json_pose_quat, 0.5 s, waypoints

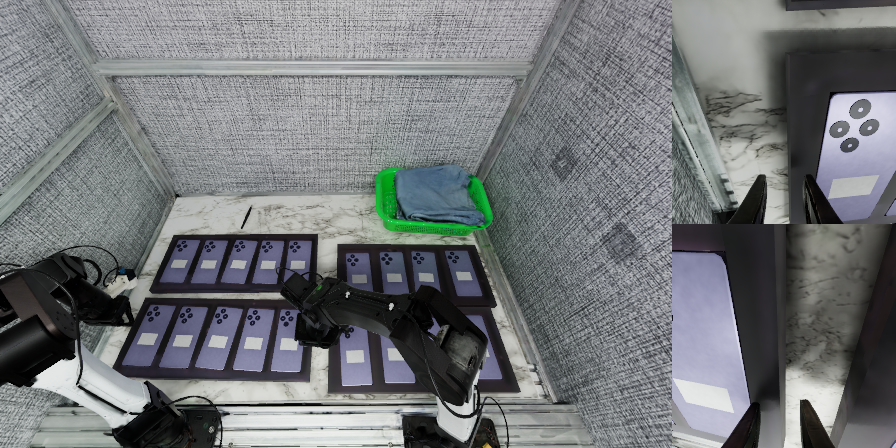R 189 10 34, -9 20 -98, 0 -98 -21, 27. L 224 514 45, -3 -10 -99, -4 -99 10, 28. Camera -47 -58 800, 64 2 -77, 3 -100 0
{"right": {"position": [0.189, 0.010, 0.034], "rotation": [0.103, -0.994, -0.003, 0.043], "gripper": 0.027}, "left": {"position": [0.224, 0.514, 0.045], "rotation": [0.052, 0.998, -0.019, -0.014], "gripper": 0.028}}

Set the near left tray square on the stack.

{"right": {"rotation": [0.103, -0.994, -0.003, 0.044], "gripper": 0.028}, "left": {"position": [0.214, 0.508, 0.036], "rotation": [0.074, 0.996, -0.018, -0.039]}}
